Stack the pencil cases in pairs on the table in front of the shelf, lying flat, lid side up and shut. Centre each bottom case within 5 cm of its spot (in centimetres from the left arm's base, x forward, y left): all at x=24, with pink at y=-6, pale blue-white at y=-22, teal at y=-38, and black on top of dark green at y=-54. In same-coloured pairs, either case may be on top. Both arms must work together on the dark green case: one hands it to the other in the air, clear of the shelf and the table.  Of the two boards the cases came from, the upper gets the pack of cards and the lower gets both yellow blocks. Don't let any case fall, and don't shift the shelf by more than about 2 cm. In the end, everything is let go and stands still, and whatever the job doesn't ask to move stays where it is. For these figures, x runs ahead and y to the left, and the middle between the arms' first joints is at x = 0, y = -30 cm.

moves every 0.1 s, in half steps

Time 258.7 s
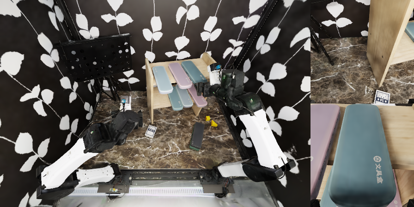C551 R561609382477541588597501525088 L470625345503544590600500496088

R483496565
R486500561
R489506547500498500500
R494512534
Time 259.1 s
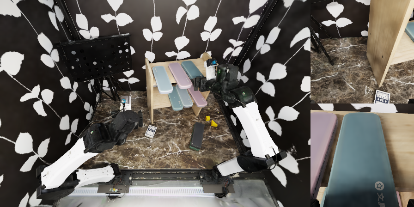C551 R559609389476541588597501525088 L470625345503544590600500496088

R497510520498498500460
R499506514500498500460
R499506512500498500460
R499506512500498500460
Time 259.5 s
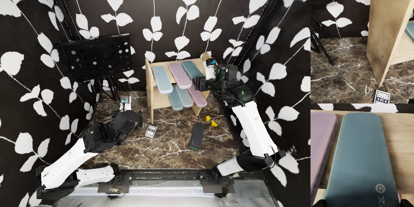C551 R559609390476541588597501525073 L470625345503544590600500496088

R499506512500498500460
R508496499496504498490
R517486485492508497490
R531470456496516498490
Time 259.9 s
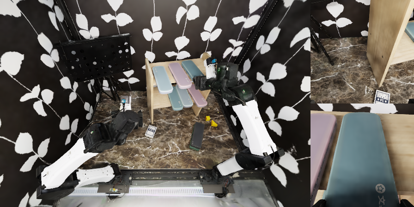C551 R560607390477542588597501525073 L470625345503544590600500496088

R545458431500524500490
R555470400502530500490
R557472374506534502490
R562488356508536505490
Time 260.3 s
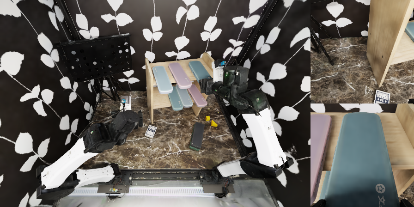C551 R564602375486540591599500515073 L470625345503544590600500496088

R566504354506540504490
R559534368502538504490
R550556379500534504490
R537590402496530502490
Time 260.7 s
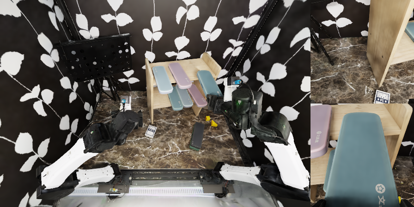C551 R567605351490537592600504509073 L470625345503544590600500496088

R530606420496526504490
R520626441496526504490
R513634451498524506490
R505642460500522506490
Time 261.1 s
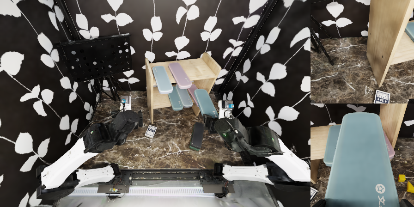C551 R566627339491542590600506506073 L470625345503544590600500496088

R498642466503520508490
R490640471505520510490
R480636475507518513490
R471626482507518513490
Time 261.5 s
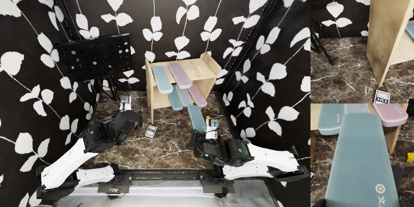C551 R560653333494547588600507503073 L470625345503544590600500496088

R465620488509516511490
R454612495511516513490
R448608498511514513490
R437612506513512513490
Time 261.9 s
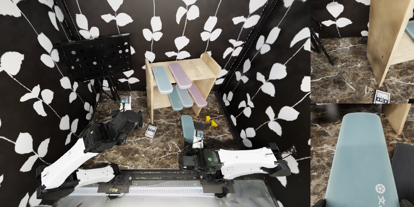C551 R551675331499548588600508496073 L470625345503544590600500496088

R431618509513512513490
R429624515516510507490
R428622521516510505490
R438612524516508501490
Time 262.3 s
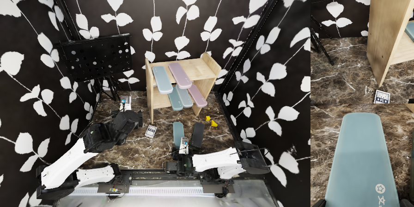C551 R538698332503548588599507493073 L470625345503544590600500496088

R448602524514508499490
R472578522515506493490
R487556519513504487490
R495518516513502491490
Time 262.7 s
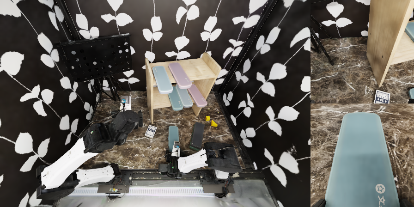C551 R533714334507546588599505490073 L470625345503544590600500496088

R503498512513502491490
R512492507509502491490
R516492505509500489490
R520494505507500486490
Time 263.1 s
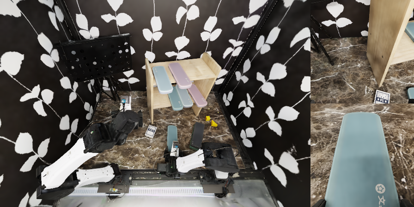C551 R531714334506546589599507490073 L470625345503544590600500496088

R522494506507500486490
R522494506507500486490
R520494505507500486490
R518496503507500488490
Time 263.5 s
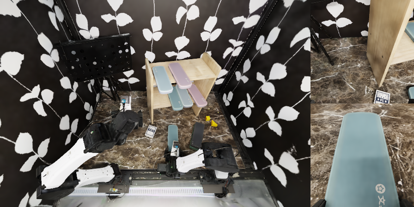C551 R532713335507544590599504490073 L470625345503544590600500496088

R514498503505500492490
R508500501
hold
hold
